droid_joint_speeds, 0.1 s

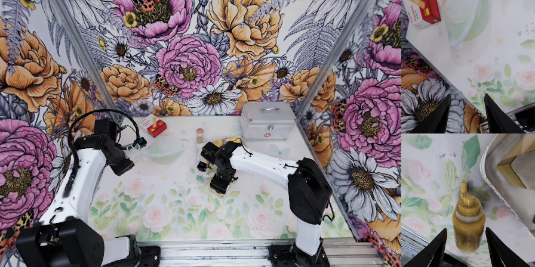R joints 46 114 88 -65 0 -14, 252 -38 78, -1 -1 -100, 86 -51 0, 66. L joints 10 80 72 -62 0 60, 301 358 188, 33 6 -94, -72 -63 -29, 57. Camera -62 58 798, 65 -1 -76, -1 -100 0

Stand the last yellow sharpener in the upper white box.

[0.00, 0.01, -0.12, 0.13, 0.01, 0.03, 0.29, 0.00, 0.00, 0.00, 0.00, 0.00, 0.00, 0.38]
